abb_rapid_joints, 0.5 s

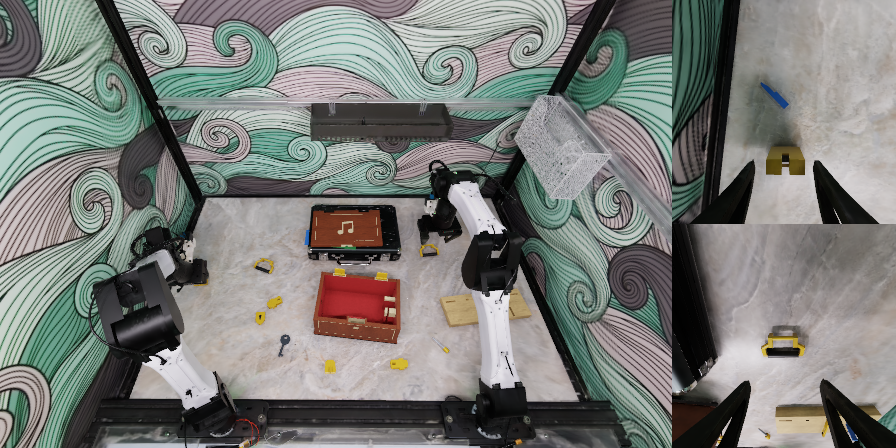R joints 5 145 140 -86 0 -1, 480 -263 74, -1 0 -100, 11 -99 0, 73. L joints 27 103 62 -26 8 20, 365 464 50, 42 5 -91, 11 -99 0, 59. Camera -139 40 871, 65 1 -76, 0 -100 0
T_ROB_R: MoveAbsJ [4.9,145.3,139.5,-85.6,-0.2,-1.4], vmax, fine, tool0;
T_ROB_R: g_MoveTo 73.0;
T_ROB_L: MoveAbsJ [27.2,102.5,61.8,-26.0,8.5,19.5], vmax, fine, tool0;
T_ROB_L: g_MoveTo 59.4;

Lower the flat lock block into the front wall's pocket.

T_ROB_R: MoveAbsJ [4.9,145.6,139.5,-85.6,-0.2,-1.4], vmax, fine, tool0;
T_ROB_R: g_MoveTo 73.9;
T_ROB_L: MoveAbsJ [27.1,102.6,60.1,-24.6,8.7,20.0], vmax, fine, tool0;
T_ROB_L: g_MoveTo 59.8;
